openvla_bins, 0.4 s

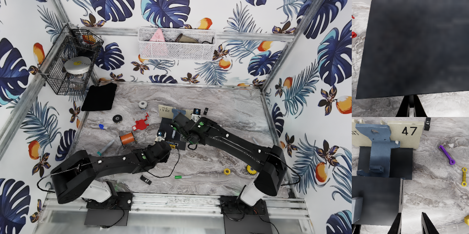R 77 83 852, 6 6 100, 98 17 -7, 26. L -68 160 933, 21 -14 97, 96 20 -19, 5. Camera 936, 2 -56 -83

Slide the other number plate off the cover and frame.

128 128 128 128 128 128 70 119 127 128 129 128 127 0
